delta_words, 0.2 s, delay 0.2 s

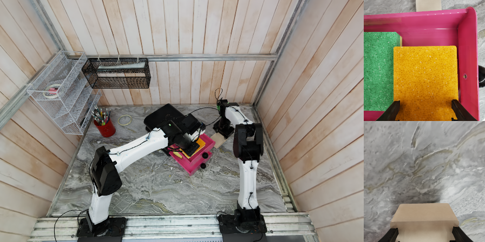R 233 839 582, 5 100 3, 68 -1 -73, 58. L 37 704 424, 32 90 29, 66 1 -75, 56. Camera 880, -1 77 64, 100 1 0

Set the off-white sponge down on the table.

R right 2 down 20 away 7 tipaway 1 open 29 L right 5 down 21 away 3 tipaway 3 cw 1 tipright 4 close 3
